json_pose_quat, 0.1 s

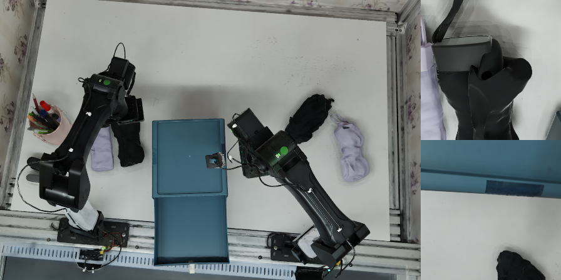R 199 -109 276, 19 15 -97, 95 23 22, 40. L 311 239 116, 0 -1 -100, 25 -97 1, 79. Camera -83 -37 1455, 26 2 -97, 8 -100 0
{"right": {"position": [0.199, -0.109, 0.276], "rotation": [0.030, 0.608, 0.784, 0.120], "gripper": 0.040}, "left": {"position": [0.311, 0.239, 0.116], "rotation": [0.004, 0.992, 0.124, 0.001], "gripper": 0.079}}

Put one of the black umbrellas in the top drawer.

{"right": {"position": [0.217, -0.118, 0.271], "rotation": [0.029, 0.649, 0.752, 0.112]}, "left": {"position": [0.314, 0.241, 0.100], "rotation": [0.000, 0.990, 0.139, 0.002], "gripper": 0.078}}
